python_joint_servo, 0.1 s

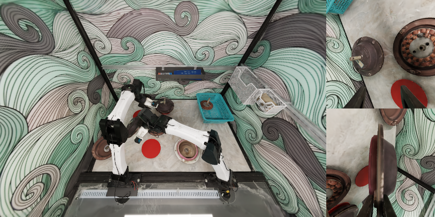R joints 60 125 118 -37 0 -103, 292 217 210, 36 63 -69, 12 70 70, 11. L joints -9 121 125 -73 28 107, 456 151 232, 24 -52 -82, -78 39 -48, 53. Camera -55 60 795, 65 0 -76, 0 -100 0
right.servo_j([1.055, 2.187, 2.066, -0.638, 0.008, -1.800])
right.gripper.move(0.011)
left.servo_j([-0.161, 2.104, 2.190, -1.276, 0.496, 1.872])
left.gripper.move(0.053)

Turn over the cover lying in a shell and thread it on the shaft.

right.servo_j([1.054, 2.187, 2.070, -0.619, 0.008, -1.801])
right.gripper.move(0.000)
left.servo_j([-0.164, 2.101, 2.180, -1.292, 0.480, 1.873])
left.gripper.move(0.054)
